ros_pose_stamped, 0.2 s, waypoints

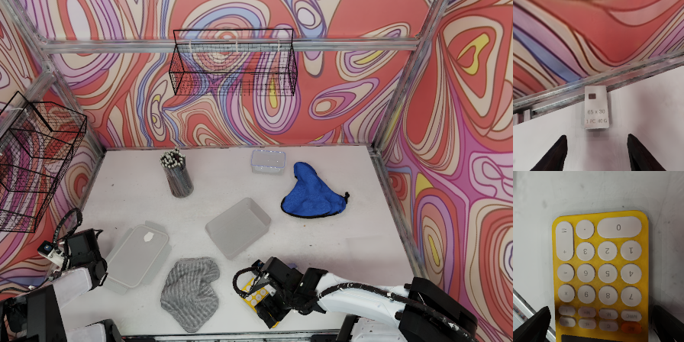R 118 -108 25, 12 33 -94, 69 -71 -16, 91. L 222 487 58, 27 75 -61, 94 -35 -1, 53. Camera -120 -67 905, 63 0 -77, -2 -100 -1
right_pose: {position: {x: 0.1180, y: -0.1076, z: 0.0253}, orientation: {x: -0.916, y: -0.359, z: -0.119, w: 0.134}}
right_gripper: {position: 0.0906}
left_pose: {position: {x: 0.2216, y: 0.4870, z: 0.0576}, orientation: {x: -0.737, y: -0.510, z: -0.363, w: 0.256}}
left_gripper: {position: 0.0531}

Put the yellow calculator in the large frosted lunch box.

right_pose: {position: {x: 0.1186, y: -0.1023, z: 0.0221}, orientation: {x: -0.914, y: -0.367, z: -0.132, w: 0.111}}
right_gripper: {position: 0.0914}
left_gripper: {position: 0.0541}
